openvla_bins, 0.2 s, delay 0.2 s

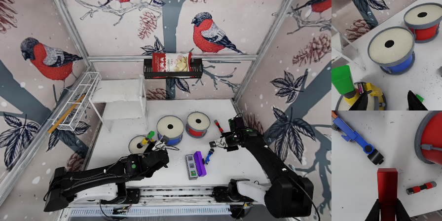R 344 201 812, -8 38 92, -19 -91 36, 21. L -33 185 710, 23 -32 92, 84 54 -3, 52. Camera 879, 0 -65 -76

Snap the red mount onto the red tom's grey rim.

109 130 119 144 116 107 0 140 127 128 104 142 134 140
